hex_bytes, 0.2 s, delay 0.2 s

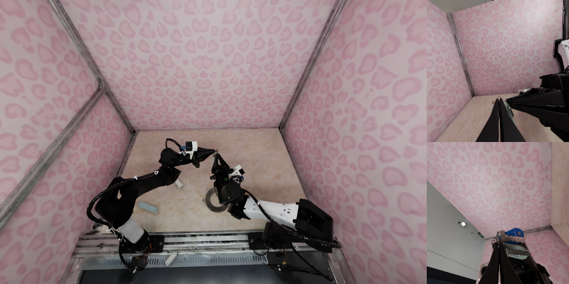R 14 578 388, -14 -17 98, -44 90 9, 2. L -13 566 409, 96 -24 11, 15 18 -97, 2. Camera 888, -1 77 63, 100 1 0

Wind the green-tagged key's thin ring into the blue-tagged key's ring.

800800800800800800FFF7FC8027FE800800800FFF
